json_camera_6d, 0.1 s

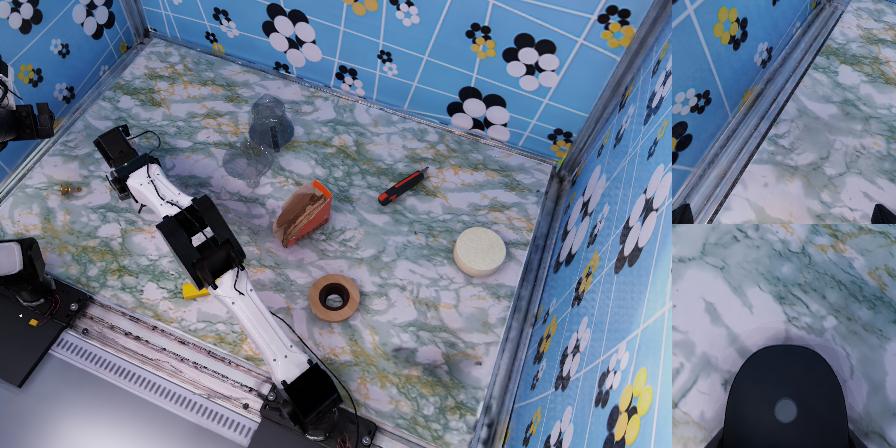R -435 -100 1236, -25 -7 96, 92 -33 22, 53. L -621 -211 1102, -8 -29 95, 99 -8 6, 93. Camera 1011, 0 -53 -85
{"right": {"position": [-0.435, -0.100, 1.236], "rotation": [-0.303, -0.942, -0.147, 0.918, -0.330, 0.219], "gripper": 0.053}, "left": {"position": [-0.621, -0.211, 1.102], "rotation": [-0.061, -0.953, -0.296, 0.995, -0.083, 0.062], "gripper": 0.093}}

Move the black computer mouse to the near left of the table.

{"right": {"position": [-0.438, -0.099, 1.238], "rotation": [-0.313, -0.936, -0.162, 0.915, -0.343, 0.214], "gripper": 0.046}, "left": {"position": [-0.621, -0.211, 1.102], "rotation": [-0.063, -0.953, -0.297, 0.995, -0.085, 0.062], "gripper": 0.093}}
